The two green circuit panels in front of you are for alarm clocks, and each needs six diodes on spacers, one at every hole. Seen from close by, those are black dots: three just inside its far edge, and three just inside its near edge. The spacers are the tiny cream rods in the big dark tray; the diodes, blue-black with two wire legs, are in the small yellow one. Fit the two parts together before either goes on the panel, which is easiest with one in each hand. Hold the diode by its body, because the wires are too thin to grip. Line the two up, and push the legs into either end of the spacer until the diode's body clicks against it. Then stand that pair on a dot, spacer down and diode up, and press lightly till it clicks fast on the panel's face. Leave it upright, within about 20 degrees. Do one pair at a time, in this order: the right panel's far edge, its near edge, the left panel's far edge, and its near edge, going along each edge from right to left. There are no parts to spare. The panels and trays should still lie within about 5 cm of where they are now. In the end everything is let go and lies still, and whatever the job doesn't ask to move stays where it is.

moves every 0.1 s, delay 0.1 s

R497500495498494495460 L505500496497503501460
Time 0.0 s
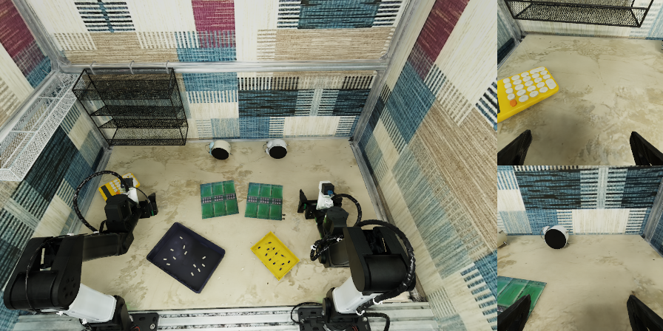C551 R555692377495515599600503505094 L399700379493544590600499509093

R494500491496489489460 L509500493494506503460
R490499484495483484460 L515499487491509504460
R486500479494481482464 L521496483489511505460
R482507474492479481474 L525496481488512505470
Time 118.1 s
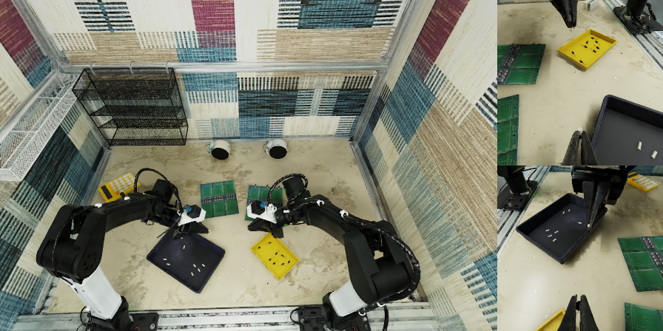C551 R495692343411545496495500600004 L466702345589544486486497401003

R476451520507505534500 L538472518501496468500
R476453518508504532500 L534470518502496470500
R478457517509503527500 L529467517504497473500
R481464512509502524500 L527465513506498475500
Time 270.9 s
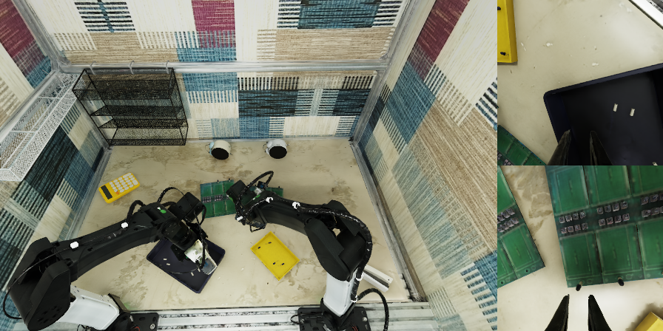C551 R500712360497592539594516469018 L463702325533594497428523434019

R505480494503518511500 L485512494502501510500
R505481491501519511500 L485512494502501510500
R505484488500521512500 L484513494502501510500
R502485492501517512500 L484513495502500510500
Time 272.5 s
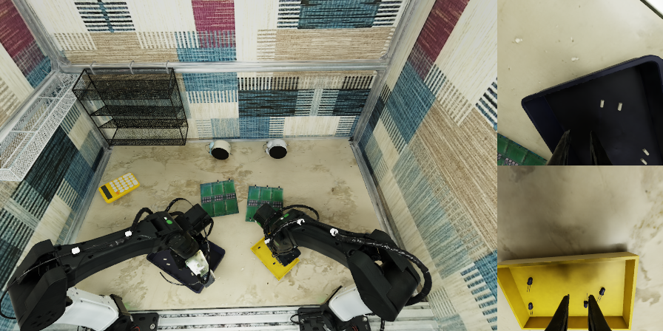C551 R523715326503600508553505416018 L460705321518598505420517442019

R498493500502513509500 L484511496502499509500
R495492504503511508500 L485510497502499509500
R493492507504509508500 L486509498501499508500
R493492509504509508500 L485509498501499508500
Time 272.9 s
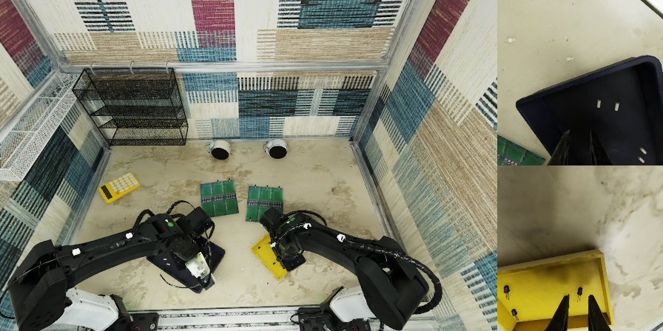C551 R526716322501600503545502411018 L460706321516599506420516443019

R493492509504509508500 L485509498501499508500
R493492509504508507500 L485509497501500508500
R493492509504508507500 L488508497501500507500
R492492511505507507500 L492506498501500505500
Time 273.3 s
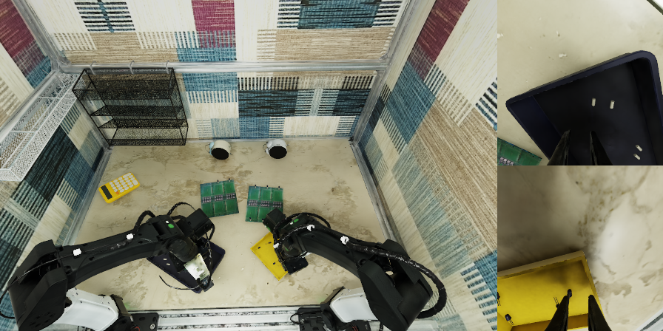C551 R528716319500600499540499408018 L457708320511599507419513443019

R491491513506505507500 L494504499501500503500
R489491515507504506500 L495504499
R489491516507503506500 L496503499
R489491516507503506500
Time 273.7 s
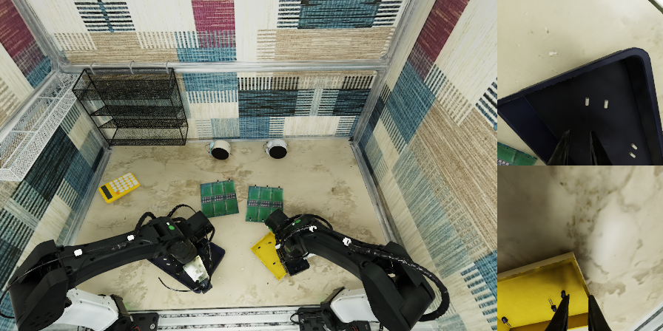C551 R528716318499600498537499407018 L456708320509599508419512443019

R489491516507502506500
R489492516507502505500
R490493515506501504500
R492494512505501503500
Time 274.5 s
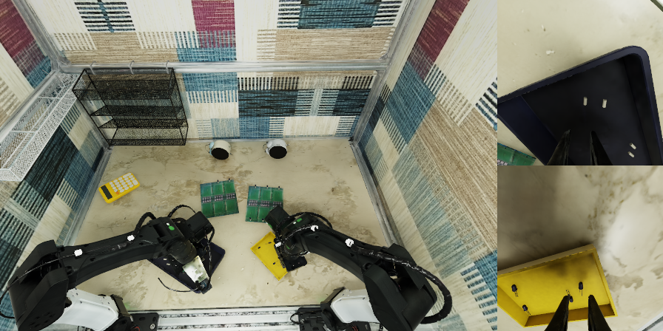C551 R526714322494600504535506407018 L456709320508599508419511443019

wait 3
R501504500499499498500 L501508499497502502500
R502508500497498497500 L501515498495503504500
R502509499497498496500 L501517498494503505500
R502511499496498496500 L502518498494503504500
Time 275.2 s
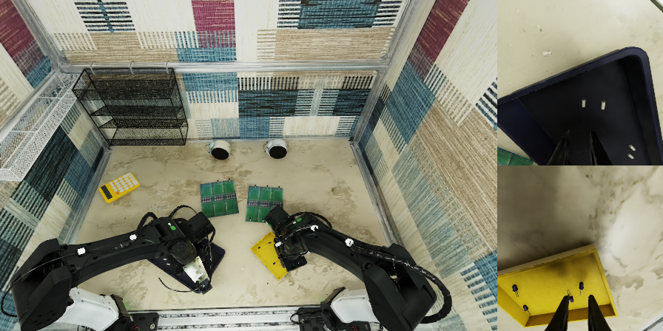C551 R526715322495600503535505407018 L455711320506600506418508443019

R502510499497498497500 L503515500496503503500
R501510500497499497500 L505514501497503502500
R501510500497499497500 L504513501497502501500
R502510499497499497500 L504513501497502501500
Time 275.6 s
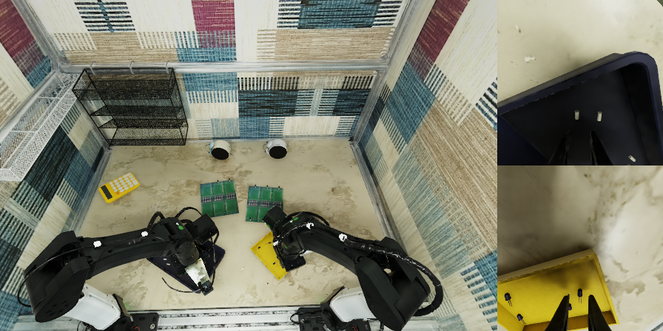C551 R526717322497600501535502407018 L455715319501600502418502443019

R502508499498499498500 L504509500497502501500
R501507500498499498500 L503511500497502501500
R501509499498499498500 L504511500497502501500
R502509499497499497500 L504510501497502500500
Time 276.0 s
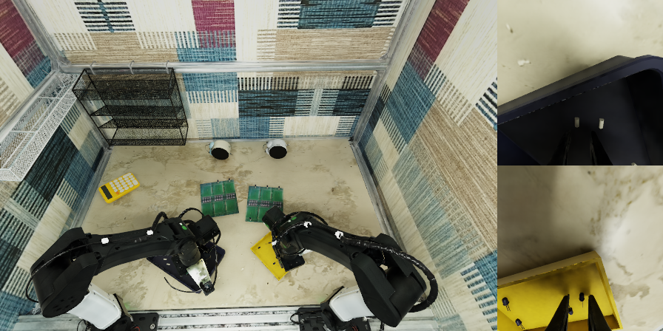C551 R525718323498600500535501407018 L455717319500600501418500443019

R502507499498499498500 L504508500498502500500
R502506498498499498500 L504505500
R502505498 L503504500
R503505498 L502504499
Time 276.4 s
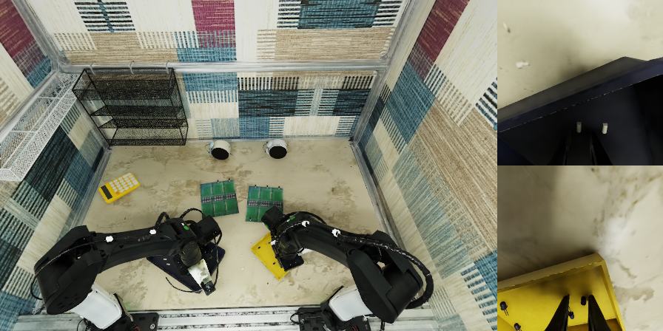C551 R525719323498600500535501407018 L455718320500600501417500444019

R503505498 L502504499
R503504498 L502504499
R502503498 L502503499
R502502499
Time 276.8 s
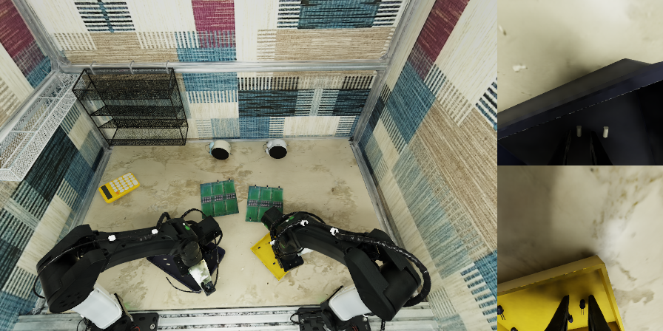C551 R525720323499600499536499407018 L456720319499600499417499445019

R502501499
R501501499
hold
hold
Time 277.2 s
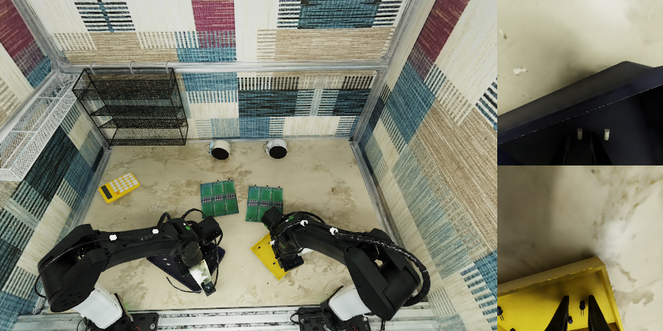C551 R525720323499600499536499407018 L456720319500600499416499445019

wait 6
R501500499 L500501500
R502500498 L500502499499500501500
R502501498 L500502499
R503503497498500499500
R502502498498500499495 L499502500499500500495
R502502498499500499495 L500502500499500500495
R502502497498500499493 L499502499499500500493
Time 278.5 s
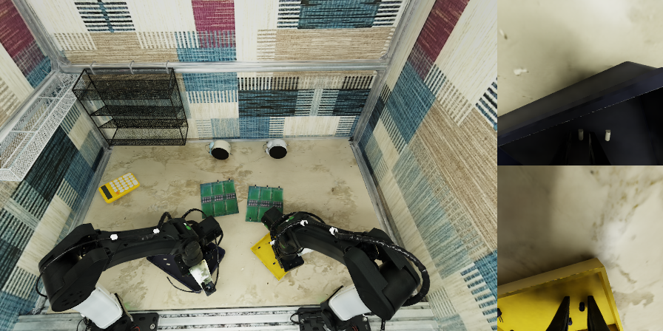C551 R526720323499600499536499407015 L456720319500600499416499445016

R502502496498500498494 L499502498499500501494
R502502496498500498495 L499502498499500501495
R503502496498500498495 L498502498499500501495
R502502496498500499495 L498502499500500501495
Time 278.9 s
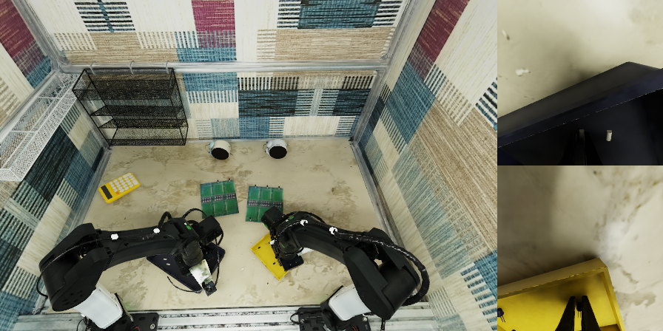C551 R525720323499600499536499407005 L457720319500600498416499445005

R503502495 L498502498
R502502495 L498502498
R502502495 L497502499
R502502495498500499506 L497502499
R502496496500498499500 L497497499499499500506
R502490496502496499500 L498492499498499498500
R503484496507491500500 L498487498496497494500
R502477498513486501500 L499481497494495490500
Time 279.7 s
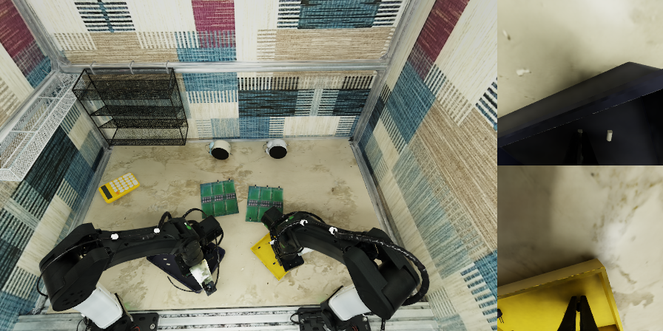C551 R526720322500600498537498407004 L457720319500600498417499445003

R498473504519482504500 L500476497492494487500
R495472509522480504500 L502473497493494485500
R493475512522480504500 L504474496492495485500
R490475514523480504500 L505473496492495485500
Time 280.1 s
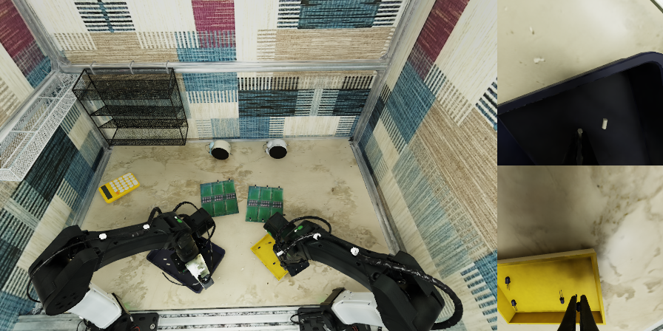C551 R527714321497599512552512415004 L456716320510599491421503438003

R487476517523480504500 L506473498492495484500
R483475519525479505500 L508472501493495483500
R481474522525479506500 L511471505494495482500
R479474523526479507500 L513471507494495482500
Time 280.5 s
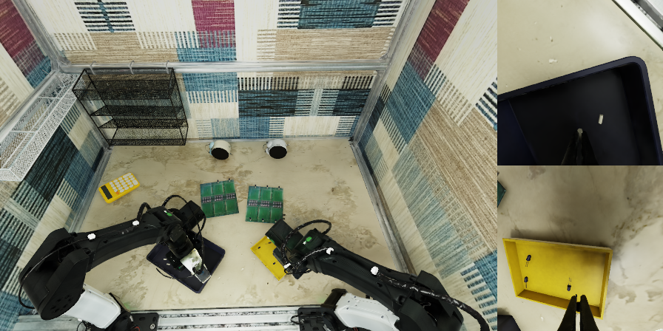C551 R526709322491595530569527433004 L455711320524595483427506431003

R477473524526480507500 L516471510494495482500
R475472524527479507500 L516472512494494482500
R474471525527479508500 L516475512494494482500
R473469525528479509500 L516479512493494482500
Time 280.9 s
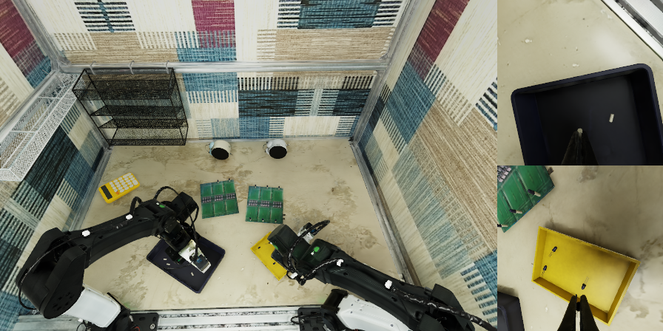C551 R523707325483589542579538451004 L458707323537590479433511426003

R472467525528479510500 L516481512493495482500
R471466525529478510500 L518480515494495482500
R469464525529478510500 L519479518496494481500
R468463524528477511500 L520479520496494481500
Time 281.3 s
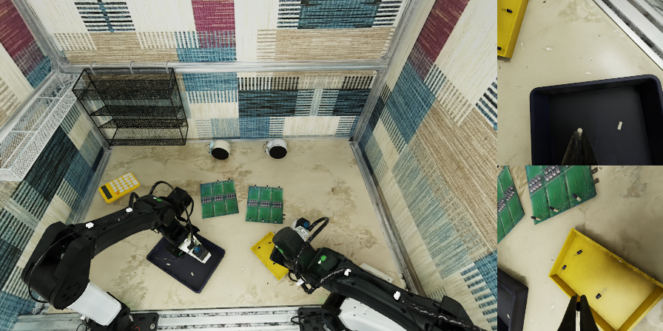C551 R519704329470579554586547479004 L460705326551582474441511420003

R467460523528477512500 L519480520496493480500
R467458522529476513500 L519480521496493481500
R466456521530475513500 L518479521496493481500
R466454520530475514500 L519479522495492481500
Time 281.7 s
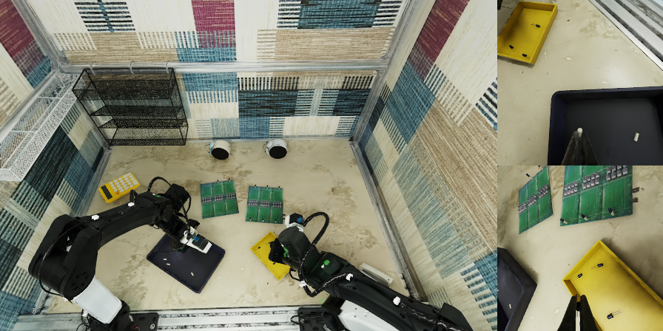C551 R515702333457568559586551504004 L464704329563572472448513415003

R465451519531474514500 L518479523495492481500
R465450519531474514500 L518479522495492481500
R465449518532474513500 L518478523496492480500
R466449516533473513500 L518478523496492480500
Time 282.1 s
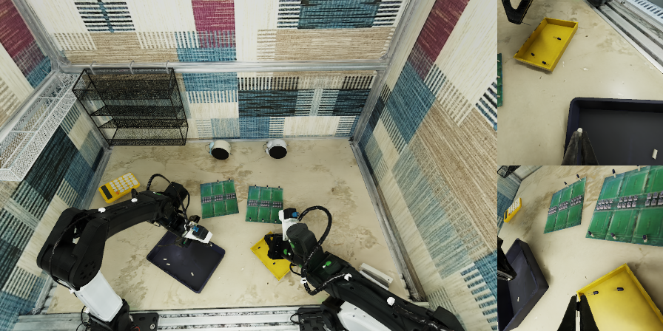C551 R509699338442555560580553529004 L467703334575561472457512411003

R467447514534473513500 L517478523495492480500
R469446513534473514500 L515480522495492481500
R468442512536473514500 L515480521494492481500
R469443511536472514500 L514481519494492481500
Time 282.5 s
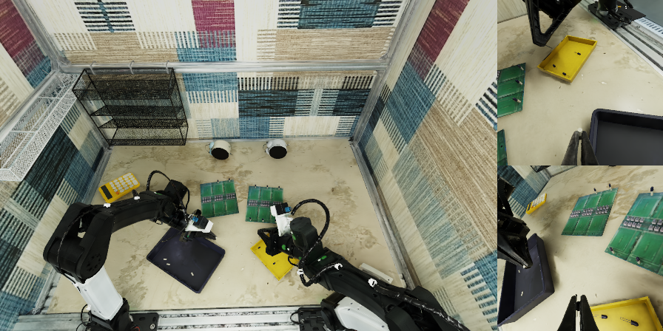C551 R505697342430545555571550549004 L471701339583549475465512407003

R470443509536472514500 L514482519493492482500
R471441509537473514500 L514481519494492482500
R470438510539473514500 L514480520494492481500
R470435511540473514500 L514479521495492481500
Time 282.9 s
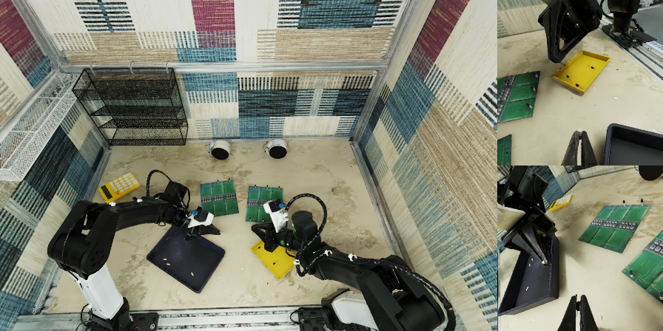C551 R498695345416532543554543572004 L474700342592534480476506403003

R471439510540473514500 L516478521496493481500
R473444507540473514500 L517475521497493481500
R475454503538474513500 L518473518498494481500
R478460499536476512500 L517470515500495482500
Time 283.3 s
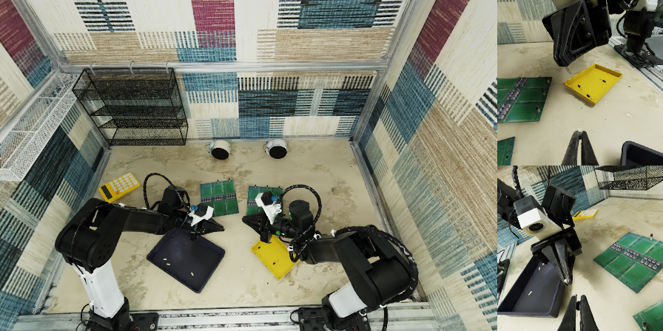C551 R492690349407519531536532588004 L477701346597521486486498401003

R482462497533480511500 L515469512503496484500
R486464496530483510500 L513468509505497486500
R489468496527485509500 L510470507505497488500
R490472496525486508500 L510474506505496490500
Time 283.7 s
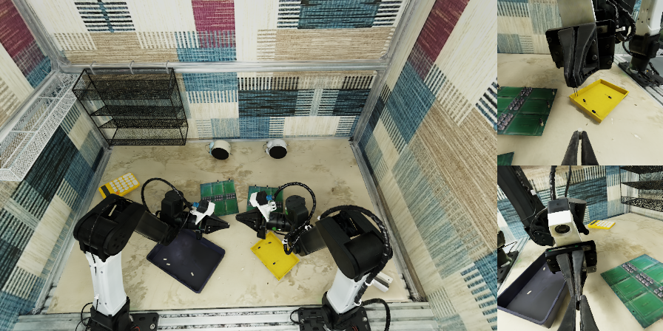C551 R487688350402509517518517597004 L481698348599508489489494401003

R491475496522489508500 L508478506504496491500
R492477497520491507500 L507481506505496493500
R492478497518492507500 L507482507505496494500
R493477498516493506500 L505483506506496495500
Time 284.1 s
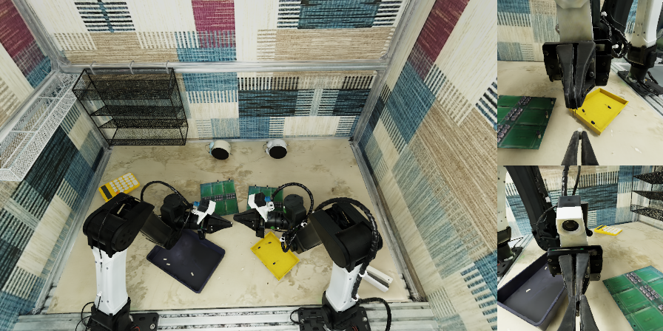C551 R485689350401506511512510599004 L483696348599503489490493401003

R495476498515495506500 L504485506505496496500
R496476497514495506500 L502488507505497497500
R496476497513496506500 L501489507505497497500
R496477497513496505500 L501489506505497497500
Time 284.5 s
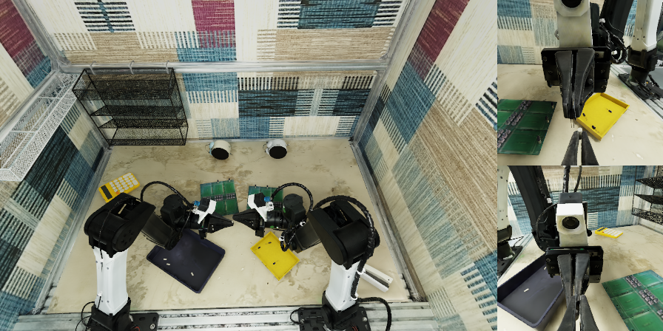C551 R485688350401505511511507599004 L484695348599502490490493401003

R496478497512496505500 L501489506505497497500
R496480498511496504500 L501491505505497498500
R498483498509497504500 L501493504504498499500
R499488498506498503500 L501494503503499499500
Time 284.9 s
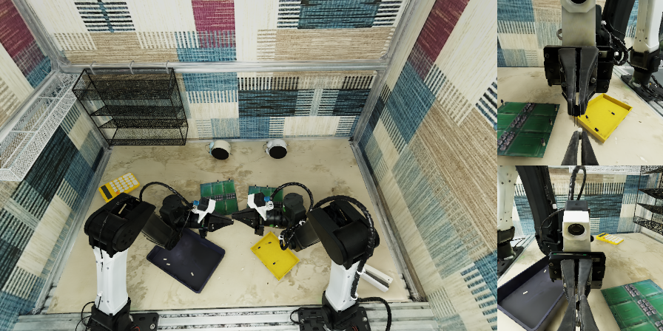C551 R484685350400501508508500600004 L484694349600501492492496400003

R500493499503499502500 L501494502
R500496500 L501495501
L501495501
L501495501
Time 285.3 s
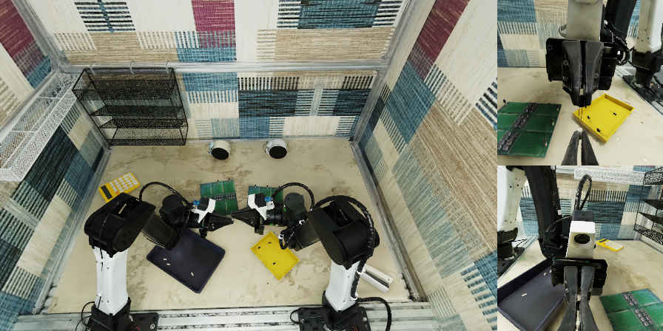C551 R484683349400499506506496600004 L484694349600501493493496400003

L501495501
L500496500
L500497500
hold
